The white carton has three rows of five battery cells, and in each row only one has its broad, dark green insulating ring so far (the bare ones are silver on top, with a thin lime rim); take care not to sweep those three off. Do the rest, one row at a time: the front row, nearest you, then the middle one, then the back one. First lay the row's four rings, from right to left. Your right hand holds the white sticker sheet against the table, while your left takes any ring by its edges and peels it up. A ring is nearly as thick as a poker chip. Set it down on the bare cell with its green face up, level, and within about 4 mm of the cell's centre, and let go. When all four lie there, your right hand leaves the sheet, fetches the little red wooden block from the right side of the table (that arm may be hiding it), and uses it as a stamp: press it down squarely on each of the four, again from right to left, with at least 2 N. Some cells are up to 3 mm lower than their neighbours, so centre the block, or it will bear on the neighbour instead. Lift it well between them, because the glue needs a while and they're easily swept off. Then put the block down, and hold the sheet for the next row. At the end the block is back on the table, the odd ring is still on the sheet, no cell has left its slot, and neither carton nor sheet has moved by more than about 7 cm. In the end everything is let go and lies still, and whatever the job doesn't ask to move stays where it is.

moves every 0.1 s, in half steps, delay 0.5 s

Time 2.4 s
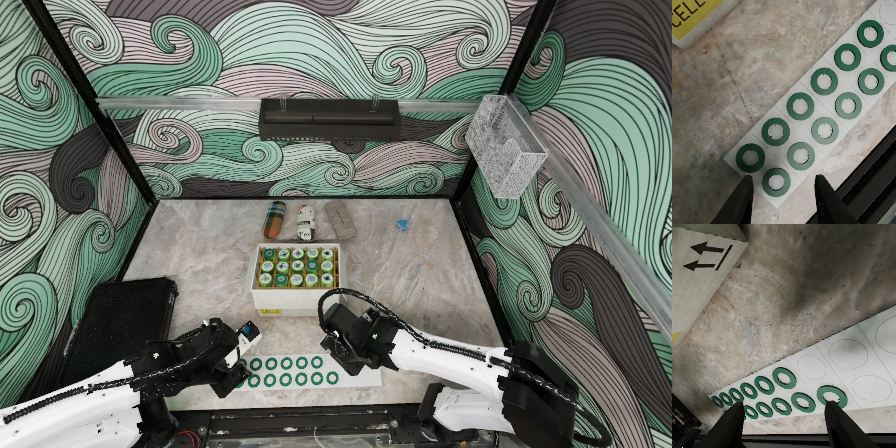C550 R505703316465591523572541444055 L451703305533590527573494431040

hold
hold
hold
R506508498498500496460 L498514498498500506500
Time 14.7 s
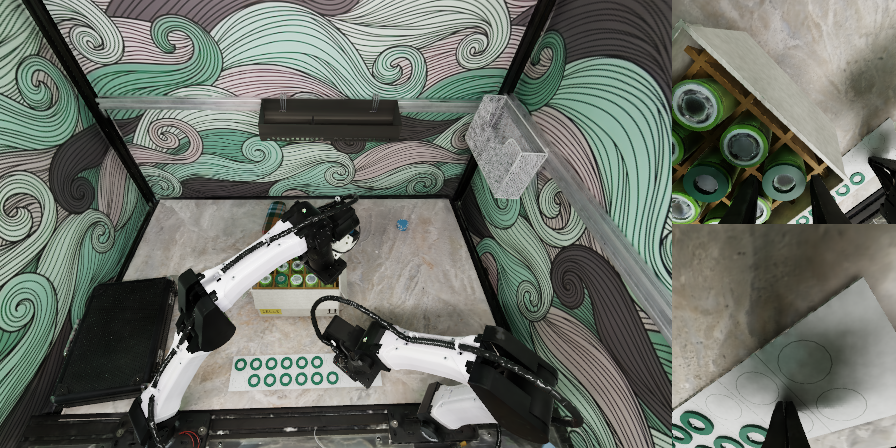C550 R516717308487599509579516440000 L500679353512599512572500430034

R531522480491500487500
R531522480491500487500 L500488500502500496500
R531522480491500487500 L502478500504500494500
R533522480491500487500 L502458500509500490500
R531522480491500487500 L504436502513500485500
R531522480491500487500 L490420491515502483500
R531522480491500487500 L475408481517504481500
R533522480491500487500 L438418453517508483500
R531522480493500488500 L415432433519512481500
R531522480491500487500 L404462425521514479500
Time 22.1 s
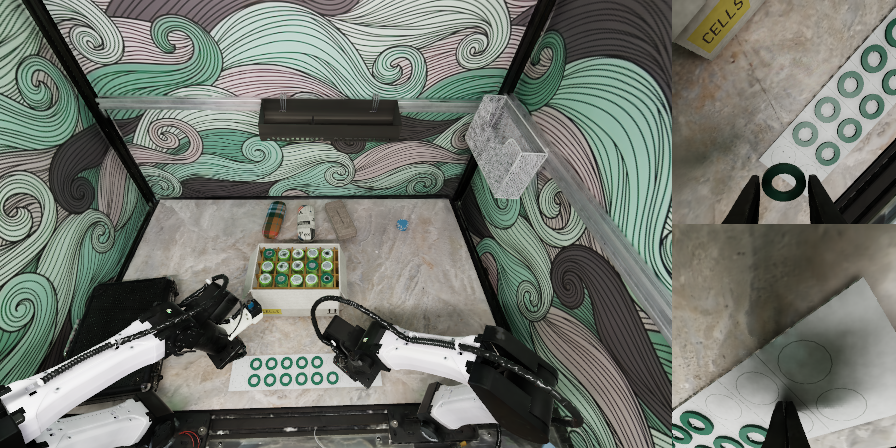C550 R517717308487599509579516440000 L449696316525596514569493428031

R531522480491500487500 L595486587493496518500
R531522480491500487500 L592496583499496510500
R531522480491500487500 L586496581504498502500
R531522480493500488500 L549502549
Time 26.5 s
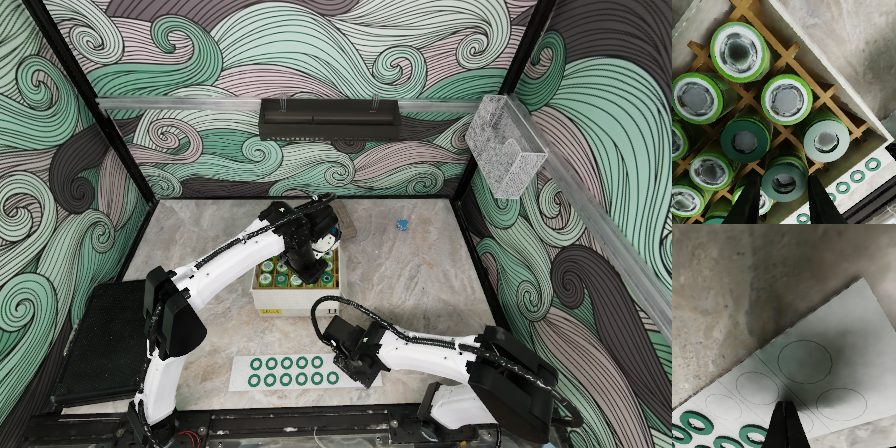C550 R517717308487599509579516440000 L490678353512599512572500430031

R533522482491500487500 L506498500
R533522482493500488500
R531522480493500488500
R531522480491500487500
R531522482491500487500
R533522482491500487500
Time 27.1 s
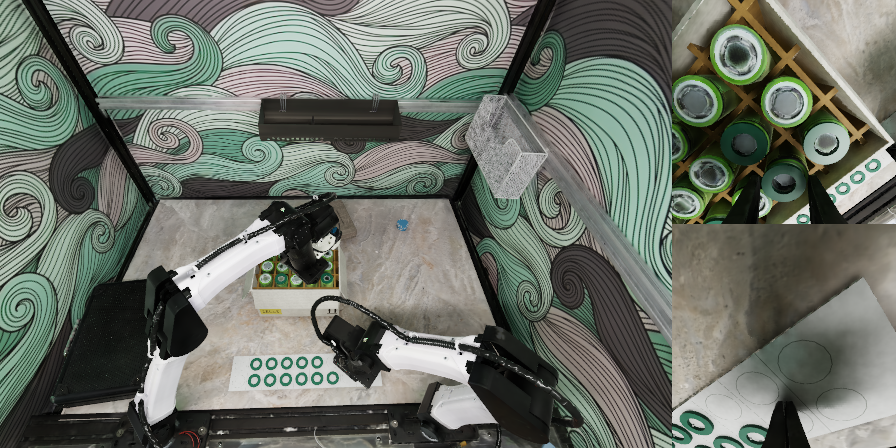C550 R517717308487599509579516440000 L490678353512598512572500430031

R531522480493500488500
R531522480493500488500
R531522482491500487500
R533522482493500488500 L500500500500502500504
R533522482493500488500
R531522480491500487500
R533522482493500488500
R531522482491500487500
R531522482491500487500
R531522482493500488500
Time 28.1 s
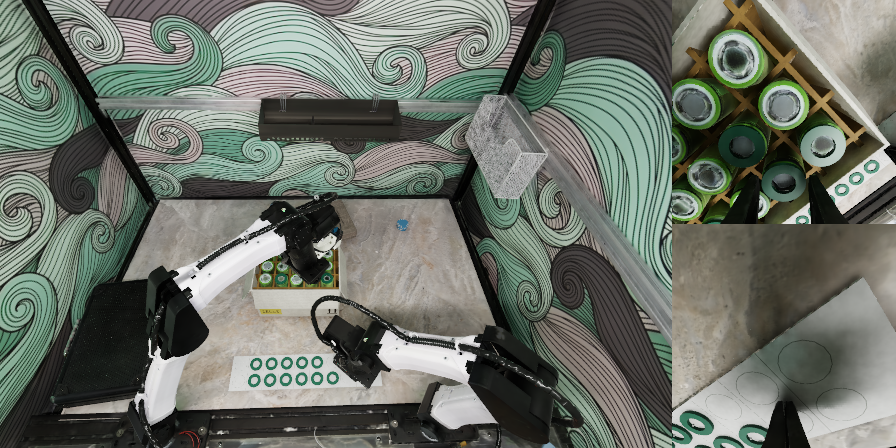C550 R517717308487599509579516440000 L491678353513598513572500430032

R531522480493500488500
R531522482491500487500
R533522482493500488500
R533522482493500488500
R531522480491500487500
R533522482491500487500
R531522482493500488500
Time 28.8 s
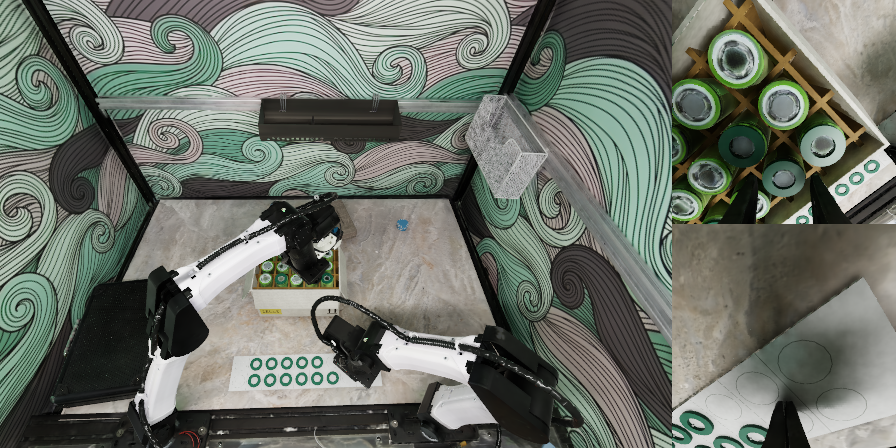C550 R517717308487599509579516440000 L491678353513598513571500430034

R531522480493500488500 L500490500502500498500
R531522482493500488500 L500480500504500496500
R533522482493500488500 L500462502506500492500
R533522482493500488500 L500446502511500489500
R533522482491500487500 L489432481513498487500
R533522482493500488500 L474422461513494487500
R531522482493500488500 L452434421515492483500
R531522482491500487500 L443454397517490477500
R533522482491500487500 L438508388515488477500
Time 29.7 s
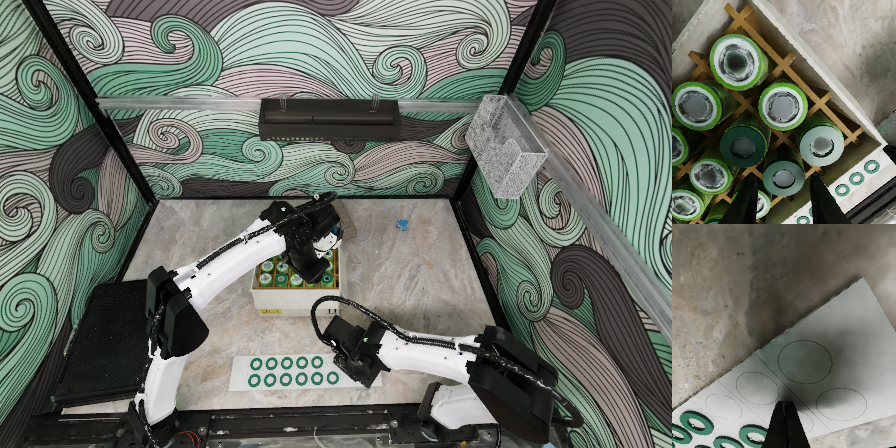C550 R517717308487599509579516440000 L491677353514598513571500430034

R531522482493500488500 L447544401515486475500
R531522480493500488500 L452586415513484479500
R531522482491500487500 L454610419509484482500
R533522482493500488500 L452616419509488484500
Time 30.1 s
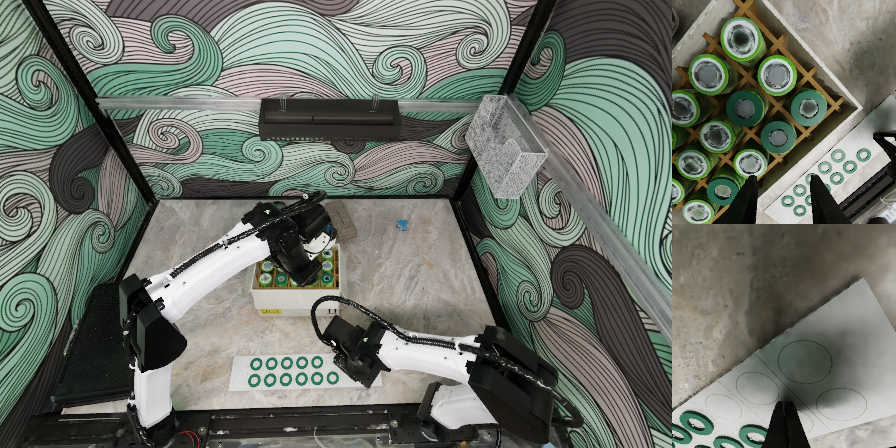C550 R517717308487599509579516440000 L486671345517597516571499430034

R531522482491500487500 L452614419507490486500
R531522482491500487500 L458600430507494490500
R531522482493500488500 L463590442504498492500
R531522480493500488500 L472568466504498496500
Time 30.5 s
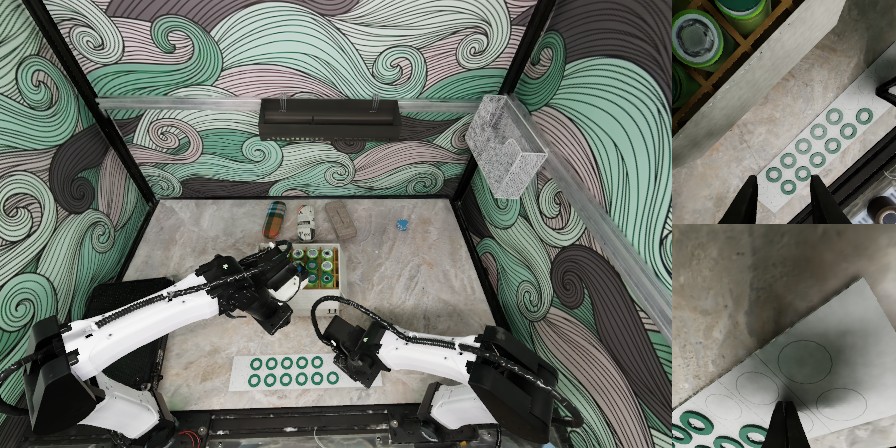C550 R517717308487599509579516440000 L473682324521596518573497432034

R531522482493500488500 L475554479502496500500
R533522482491500487500 L490526495504494498500
R533522482493500488500 L498510502504494496500
R531522482493500488500 L498504504504494498500
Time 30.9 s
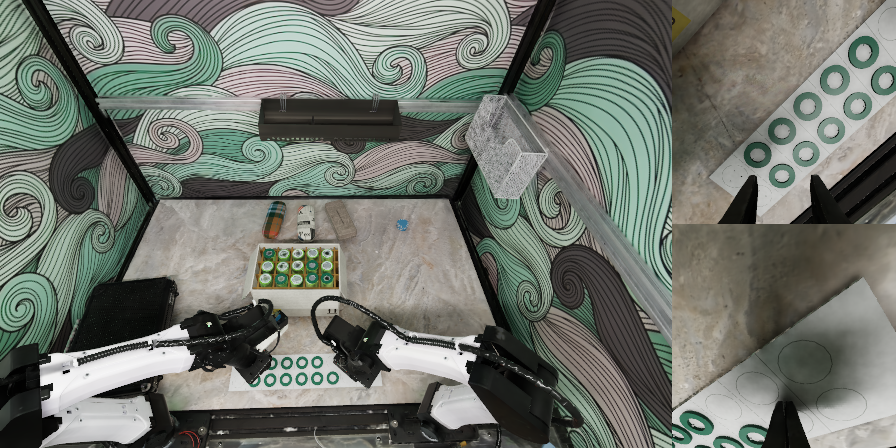C550 R517717308487599509579516440000 L461703307519597516573496432034

R531522482491500487500 L496504504
R533522482491500487500 L494506502
R531522482493500488500 L494504502
R531522480493500488500 L494504500
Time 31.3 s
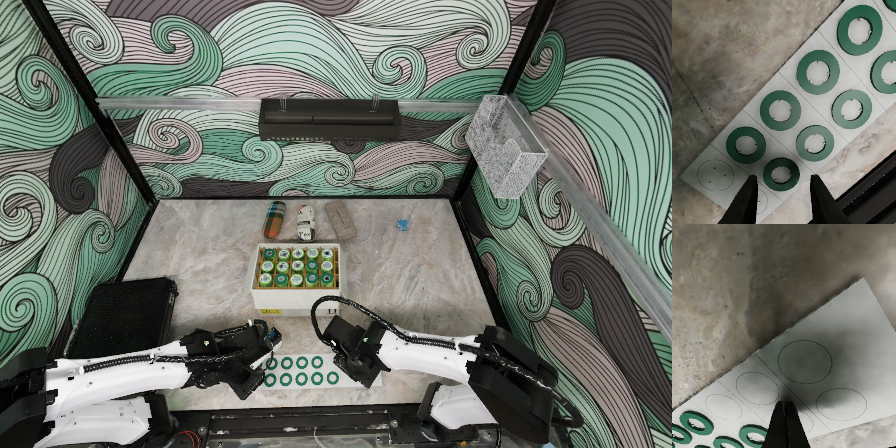C550 R517717308487599509579516440000 L458711302518597514573497431034

R531522482493500488500 L494502500
R533522482493500488500
R533522482493500488500
R531522482491500487500
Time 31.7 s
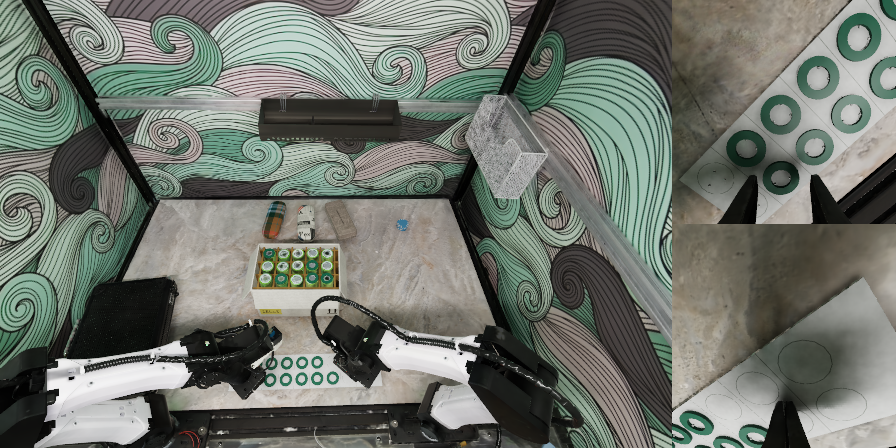C550 R517717308487599509579516440000 L458711303518597515573497432034

R533522482493500488500
R531522482493500488500
R531522482491500487500
R533522482491500487500
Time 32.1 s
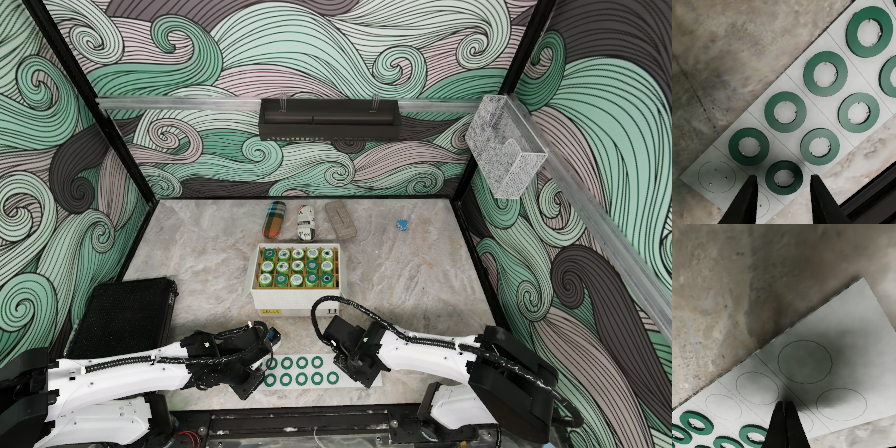C550 R517717308487599509579516440000 L457712303517597516574498433034

R531522482493500488500 L498508496498502504506
R531522480493500488500 L498516494496504508506
R531522482491500487500 L496522492493504510500
R533522482491500487500 L494524492493504512500
R531522482493500488500 L494518494493502510500
R531522480493500488500 L496514494496502508500
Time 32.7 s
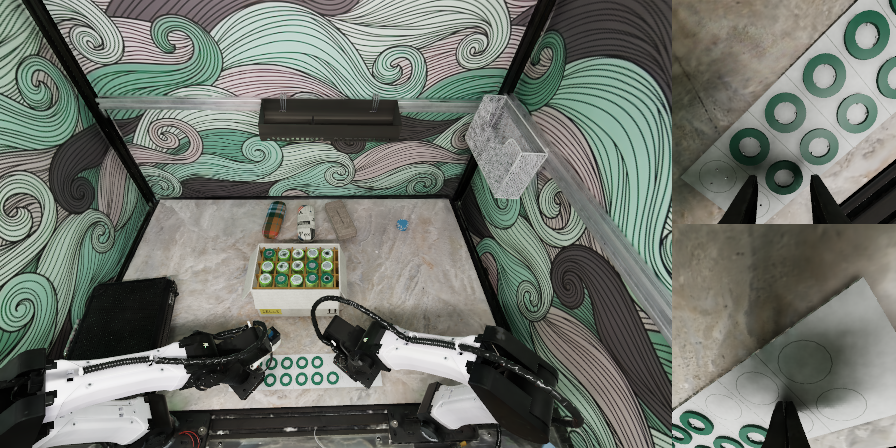C550 R517717308487599509579516440000 L457712303518597517574498433035

R531522482493500488500 L498510496496502506500
R531522482493500488500 L500506498
R533522482493500488500 L500504500
R533522482493500488500
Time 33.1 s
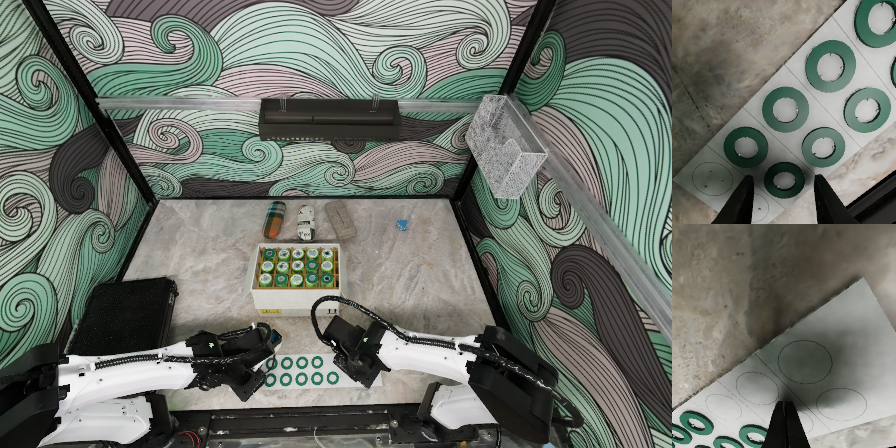C550 R517717308487599509579516440000 L457714302514598514574499433039

R533522482493500488500
R531522482493500488500
R533522482493500488500
R533522482491500487500
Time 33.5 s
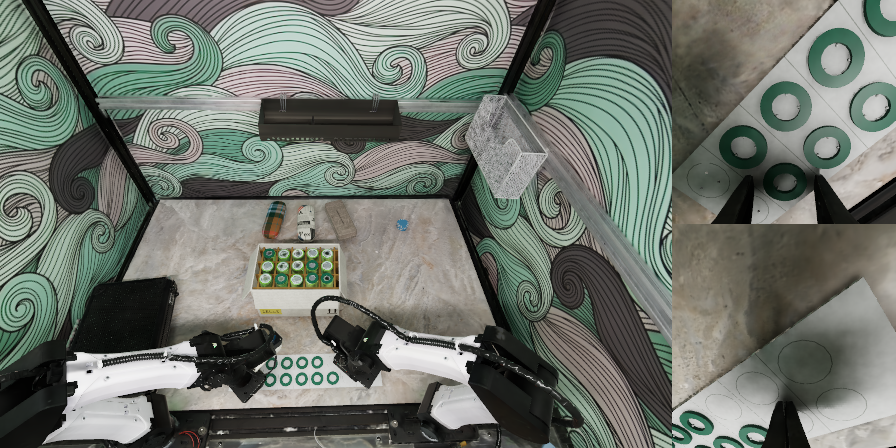C550 R517717308487599509579516440000 L456715302512598513574500432039

R531522482493500488500
R531522482493500488500
R531522482493500488500
R533522482493500488500
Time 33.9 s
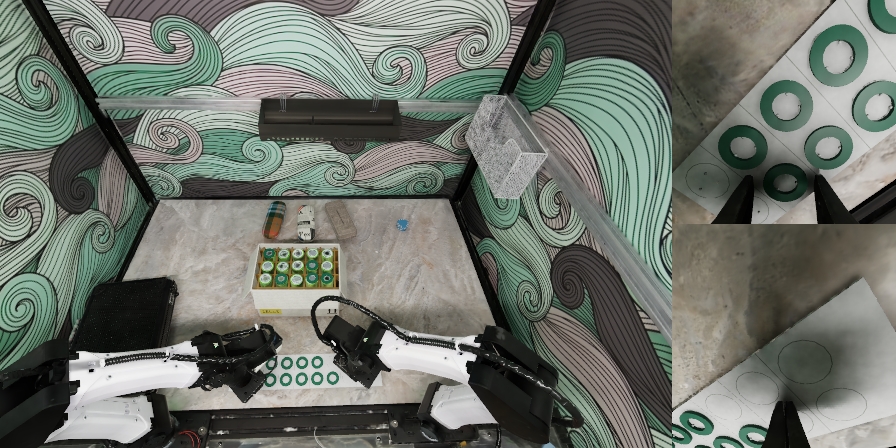C550 R517717308487599509579516440000 L456716301511599512574500432039

R531522482493500488500 L502500498500500498489
R531522482493500488500 L502500500500500498489
R533522482493500488500 L500500500500500500494
R533522482491500487500
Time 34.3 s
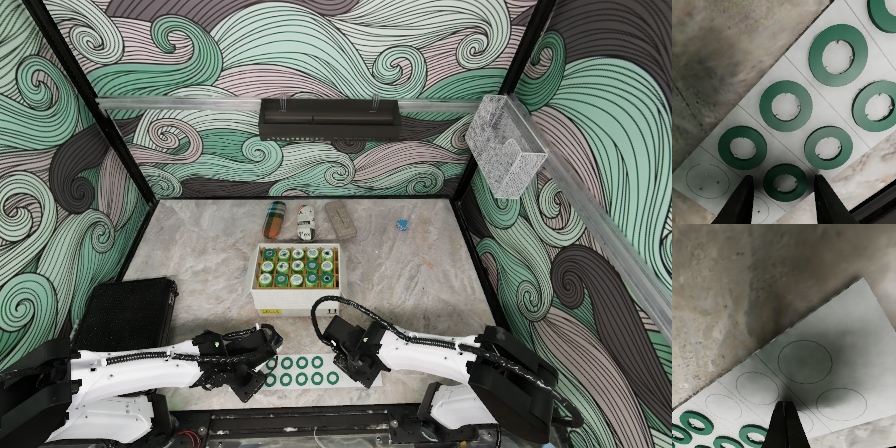C550 R517717308487599509579516440000 L456716301511599512573500432039

R531522482491500487500
R531522482493500488500
R531522482493500488500 L508494494493504490500
R531522482491500487500 L517490489485508479500
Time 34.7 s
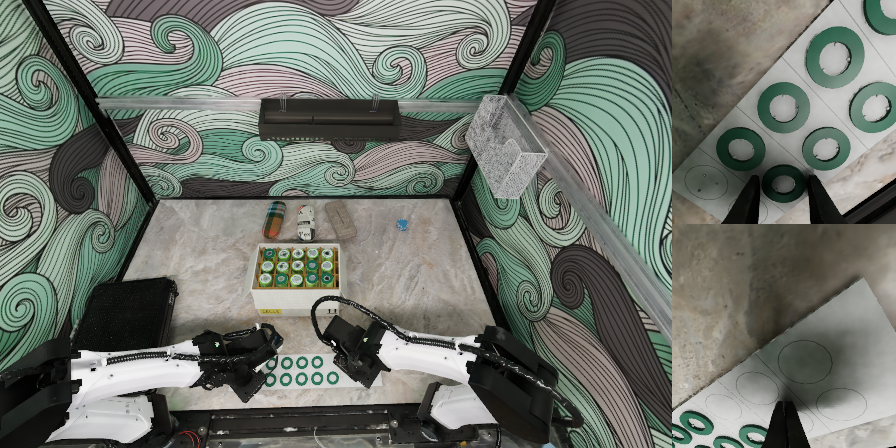C550 R517717308487599509579516440000 L456716301511599512573500432031

R531522482491500487500 L520476495486506469500
R531522482493500488500 L522462501492502462500
R531522482493500488500 L512450505506498468500
R531522482491500487500 L494450506515494479500
R531522482493500488500 L476446499508498500500
R531522482493500488500 L462442494497502520500
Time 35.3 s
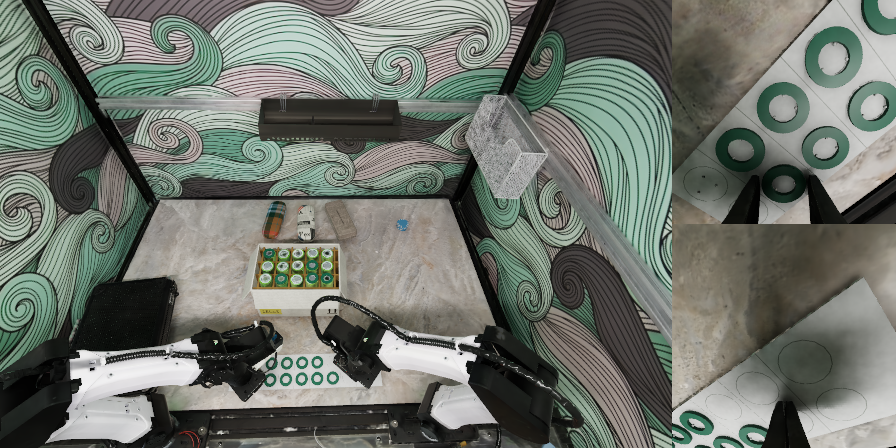C550 R517717308487599509579516440000 L456715302514599509573496431031

R531522482491500487500 L471414512490506530500
R531522482491500487500 L484384535492508532500
R531522482493500488500 L505372562497508526500
R531522480493500488500 L516372573499510522500
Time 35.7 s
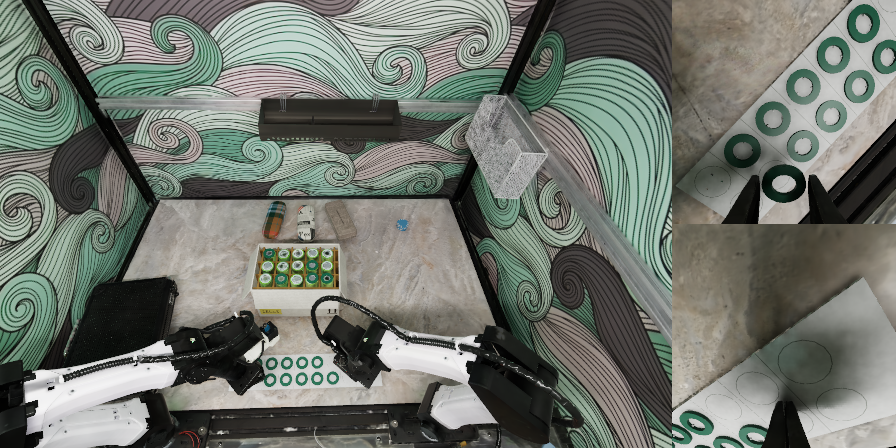C550 R517717308487599509579516440000 L459707303531594513571486431031

R531522482493500488500 L529394596501508520500
R531522482491500487500 L540412614503506518500
R531522482491500487500 L545450623501504518500
R531522482493500488500 L545476625499502516500
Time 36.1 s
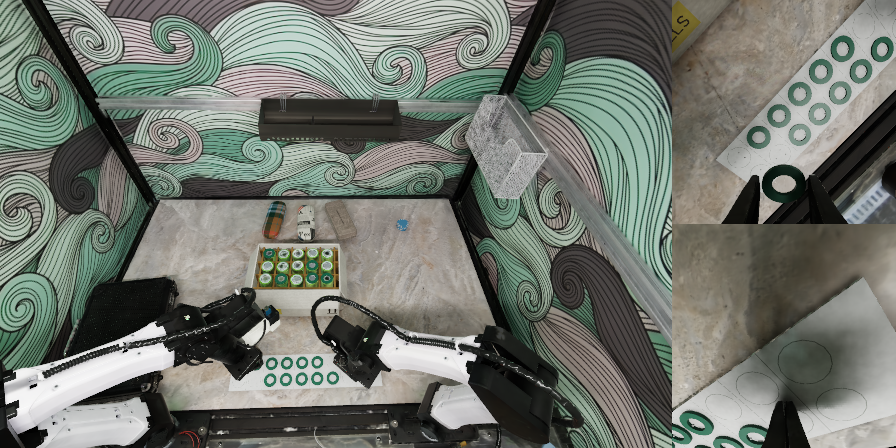C550 R517717308487599509579516440000 L461691309525596511571490430031

R531522482493500488500 L540496610501500510500
R531522482493500488500 L537504598504498506500
R531522482493500488500 L517510557502498506500
R531522482493500488500 L502516530500498506500
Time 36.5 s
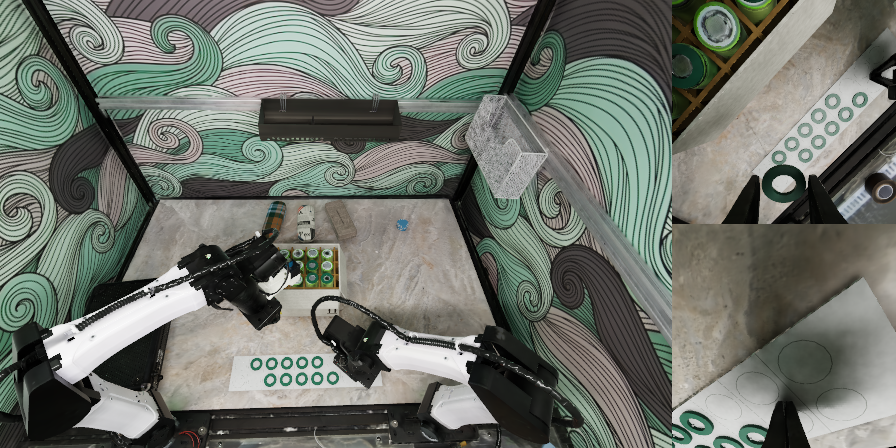C550 R517717308487599509579516440000 L471672328521597514570495429031

R531522482493500488500 L490514507498498506500
R531522482493500488500 L488506505
R531522482493500488500 L488506503498498506500
R531522482493500488500 L488506501498498506500
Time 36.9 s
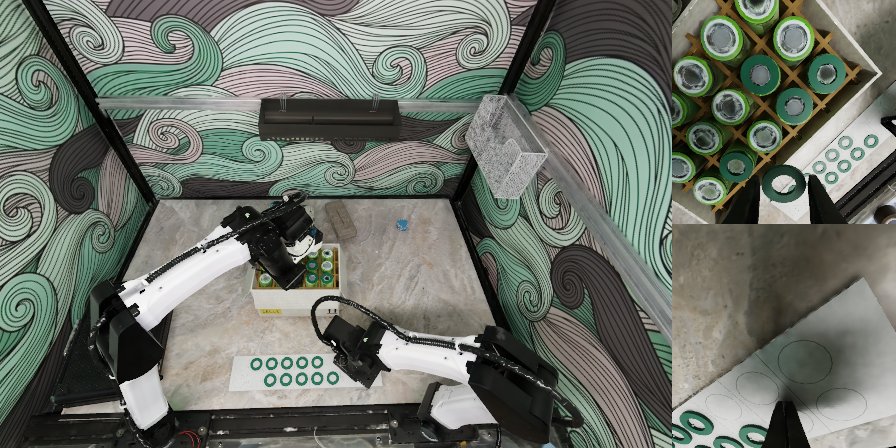C550 R517717308487599509579515440000 L481671347518597516570498429031

R531522482491500487500 L488506501
R533522482491500487500 L490504503
R531522482493500488500 L492502504
R531522482493500488500 L494502502
R531522482493500488500
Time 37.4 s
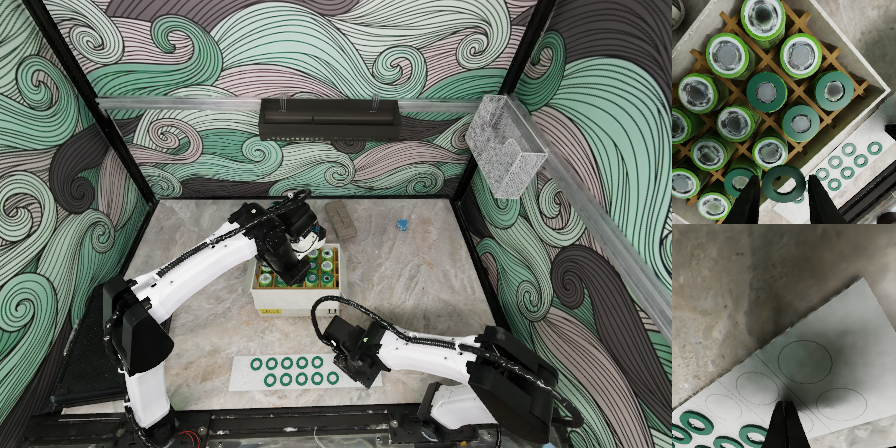C550 R517717308487599509579515440000 L482672349518597515570498429031

R533522482493500488500
R531522482493500488500
R531522482493500488500
R531522484493500488500 L502506508
